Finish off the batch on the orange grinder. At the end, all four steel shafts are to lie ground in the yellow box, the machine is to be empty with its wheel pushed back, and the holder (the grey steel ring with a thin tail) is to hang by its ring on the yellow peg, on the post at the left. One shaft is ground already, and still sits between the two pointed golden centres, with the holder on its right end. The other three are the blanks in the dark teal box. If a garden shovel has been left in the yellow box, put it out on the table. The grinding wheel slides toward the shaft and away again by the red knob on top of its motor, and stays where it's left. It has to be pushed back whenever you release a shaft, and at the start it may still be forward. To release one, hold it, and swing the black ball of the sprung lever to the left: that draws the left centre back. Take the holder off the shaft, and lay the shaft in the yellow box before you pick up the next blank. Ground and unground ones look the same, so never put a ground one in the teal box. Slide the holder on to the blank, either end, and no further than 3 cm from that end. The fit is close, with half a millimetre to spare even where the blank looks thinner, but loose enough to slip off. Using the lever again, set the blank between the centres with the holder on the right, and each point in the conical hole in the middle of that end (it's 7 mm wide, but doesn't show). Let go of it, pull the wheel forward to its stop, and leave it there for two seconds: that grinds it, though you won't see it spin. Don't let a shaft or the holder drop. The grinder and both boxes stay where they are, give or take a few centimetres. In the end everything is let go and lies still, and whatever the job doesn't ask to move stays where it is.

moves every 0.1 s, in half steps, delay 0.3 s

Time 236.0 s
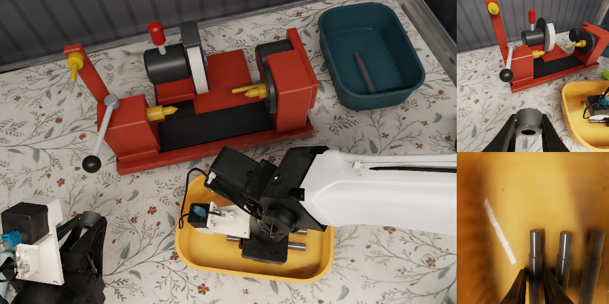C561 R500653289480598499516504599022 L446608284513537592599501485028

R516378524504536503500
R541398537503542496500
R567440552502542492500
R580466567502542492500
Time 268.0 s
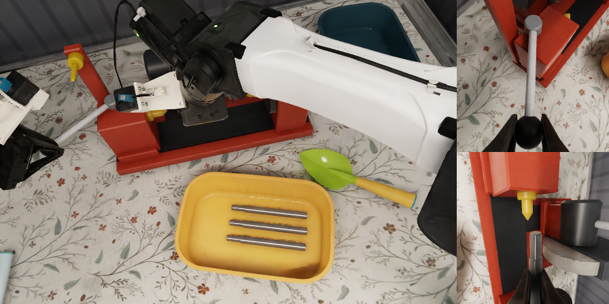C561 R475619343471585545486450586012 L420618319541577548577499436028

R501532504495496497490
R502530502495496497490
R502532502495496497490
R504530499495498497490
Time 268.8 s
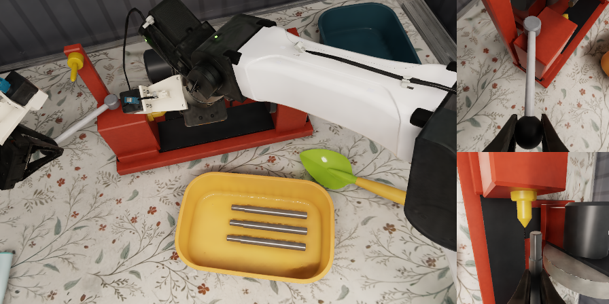C561 R474625346470585544486450586012 L420618319542577548576500435028

R507518493495498495490
R507516493495498495490
R507516493495498495490
R507518493495498495490
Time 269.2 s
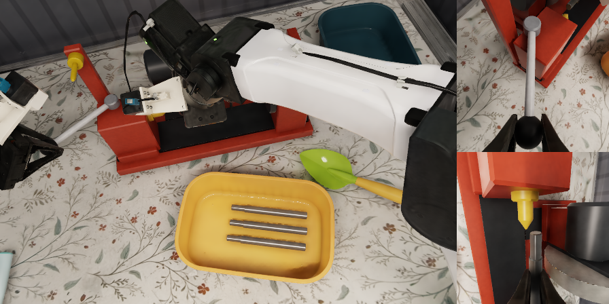C561 R474626346470585544486450586012 L420618319542577548576500435028

R507516493495498495490
R507516493495498495490
R506512493495498497490
R506506493
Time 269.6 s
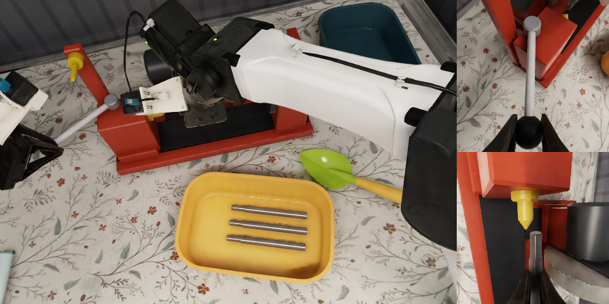C561 R474627346470585544486451586012 L420618319542577548576500435028

R503502496
hold
hold
hold
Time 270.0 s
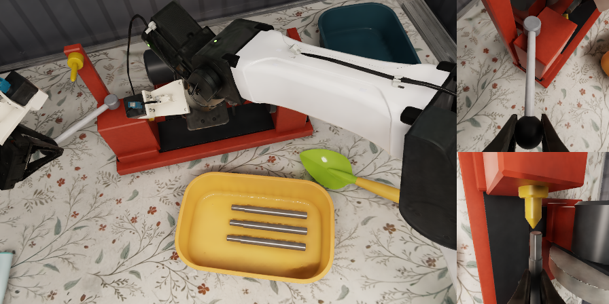C561 R474628346471586542485453587012 L420618319542577548576500435028

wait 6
L505502497500496502500
L507502495500492502500
L517504487500480500500
L524502480498468502500
L531504476498458502500
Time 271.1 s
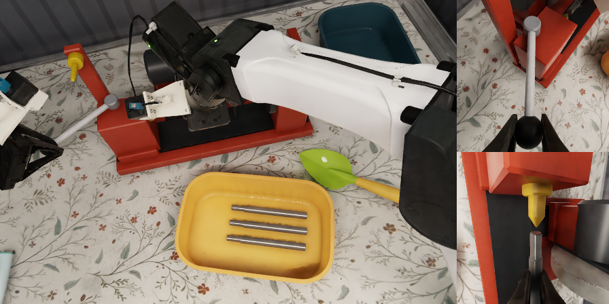C561 R475629345471587541484453587012 L420618319542576549576500435028

L533502476496454501500
L535502479496452499500
L535502481495450497500
L534502482497450495500
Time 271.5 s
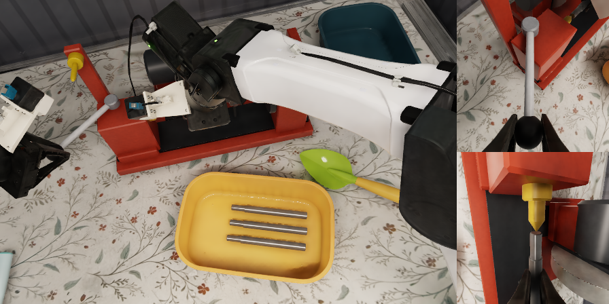C561 R475629345471587541484453587012 L425618315531576557586502450028

R498496500 L529502486497452495500
R496496499 L522502490497458493500
R494496499 L516502493497462493500
R494496501 L513502495499466494500
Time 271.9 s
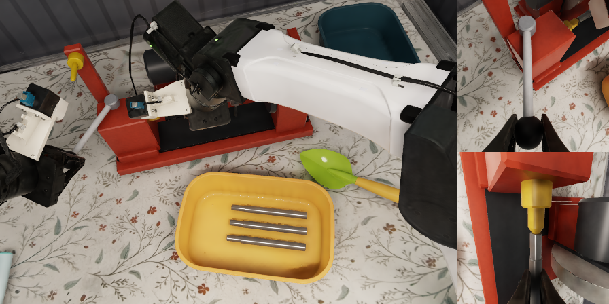C561 R476629346472587541484454587012 L431618313520577561594503466028

R494496501 L511502494499468494500
R492496500 L509502494499468494500
R490496500 L507500495499470494500
R490496500 L507502495499472494500
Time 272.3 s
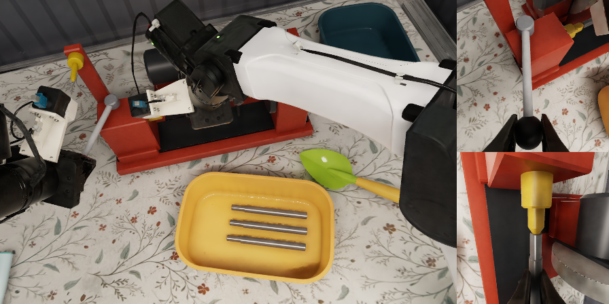C561 R477629346473587540484455588012 L435618312511577562598504478028

R490496500 L501502496499478494500
R492496500 L496502497499482494500
R492496500 L495502497501486494500
R492496500 L495502497501486494500
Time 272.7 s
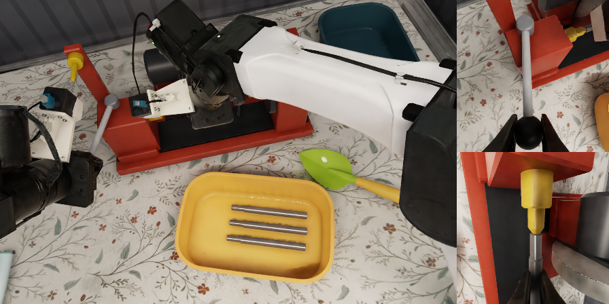C561 R477629346473587540484455588012 L437618311506577563599504485028

R492496500 L495502497499488494500
R492496500 L493502496499488494500
R492496500 L493502496499488494500
R491496502 L493502496499488494500
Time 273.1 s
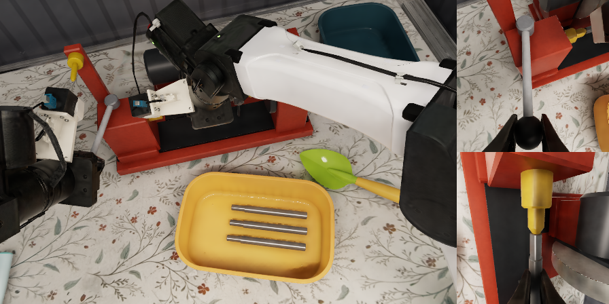C561 R477629346473587540484455588012 L437618311506577563599504486028

R492496500 L493502496499488494500
R492496500 L493502496499488494500
R492496500 L493502496499488494500
R492496500 L493502496499488494500
R492496500 L493502496499488494500
R494498501504500503506 L493502496499488494500
R494498501 L493502496499488494500
R496500501504500503514 L493502496499488494500
R500500502502500502514 L493502496499488494500
R507500497500500502518 L493502496499488494500
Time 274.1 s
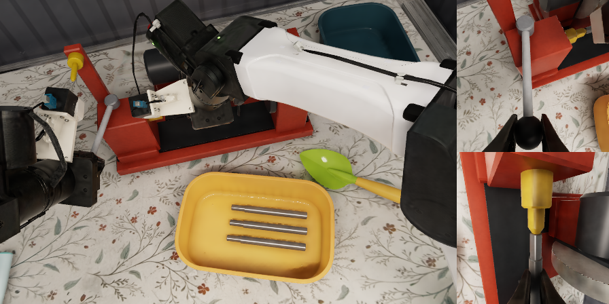C561 R476629346473587542485453587014 L437618311506577563599504486028

R522506492494504499509 L493502496499488494500
R529498486489510504505 L493502496499488494500
R536488475484518509500 L493500496499488494500
R537474467482526519500 L493502496499488494500
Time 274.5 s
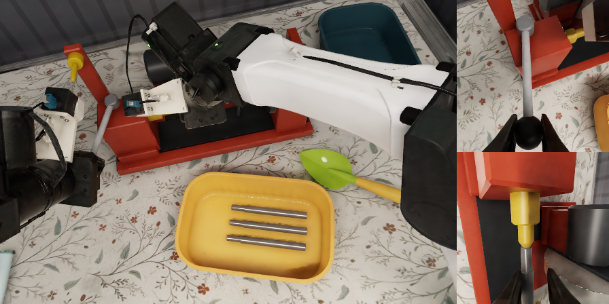C561 R472628348467583546487448584034 L437618311506577563599504486028

R536464464481532525500 L493502496499488494500
R534464464478534528500 L493502496499488494500
R529466467475536532500 L493502496499488494500
R523468478475536532500 L493502496499488494500
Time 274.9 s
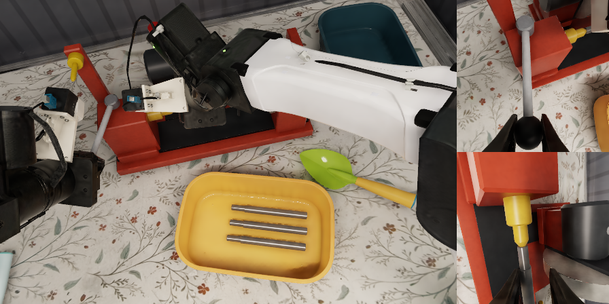C561 R474623346462578549503448586034 L437618311506577563599504486028

R516468491473536531500 L493500496499488494500
R508462512475536532510 L493500496499488494500
R505456527475536532510 L493502496499488494500
R501442543477538534511 L493502496499488494500
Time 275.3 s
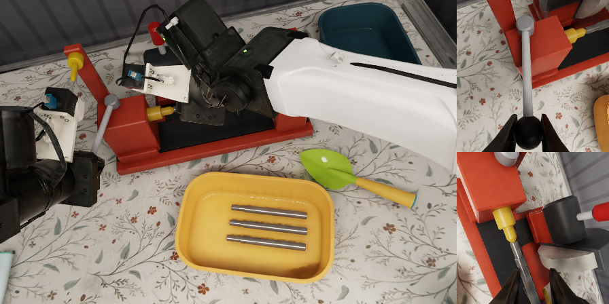C561 R473616345454572552526455586036 L437618311506577563599504486028

R500446551475538534506 L493502496499488494500
R505470556471538531509 L493502496499488494500
R507496557466538526507 L493502496499488494500
R508512553465536523508 L493502496499488494500
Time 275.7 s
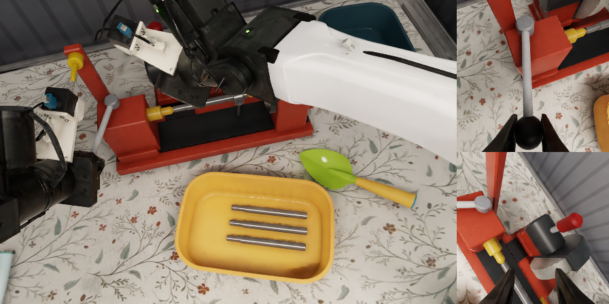C561 R468599352446560558548466581051 L437618311506577563599504486028

R506516550466536526505 L493502496499488494500
R510546541467536524500 L493502496499488494500
R510574539467536524500 L493502496499488494500
R506594540470532518500 L493502496499488494500
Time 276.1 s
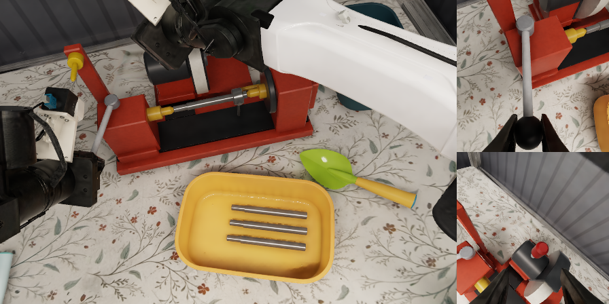C561 R465591360443553563565482574060 L437618311506577563599504486028

R506604540474526509500 L493502496499488494500
R511604537477522501500 L493502496499488494500
R514592533480516496494 L493502496499488494500
R518580532483512492494 L493502496499488494500
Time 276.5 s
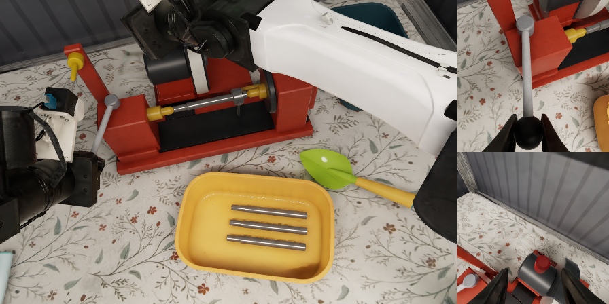C561 R461596364442548565574498567060 L437618311506577563599504486028

R518572530484510489500 L493502496499488494500
R521566529486510489500 L493502496499488494500
R521558527486510489500 L493502496499488494500
R526552524486508489500 L493502496499488494500
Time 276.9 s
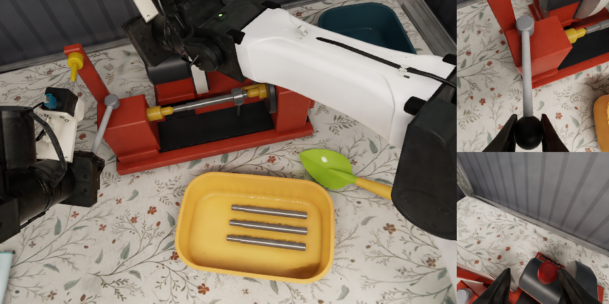C561 R459602367442549566576501565055 L437618311506577563599504486028

R523552525486508487500 L493502496499488494500
R523558525486508487500 L493502496499488494500
R524560523484508487500 L493500496499488494500
R529560518485508485500 L493502496499488494500
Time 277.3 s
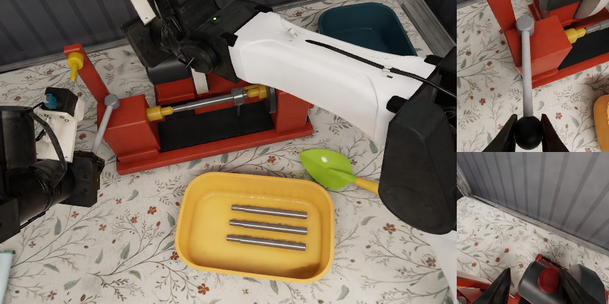C561 R457603369442547566576502565055 L437618311506577563599504486028

R529556516484508487500 L493502496499488494500
R532556513485508485500 L493502496499488494500
R532556513485508485500 L493502496499488494500
R532556513485508485500 L493502496499488494500
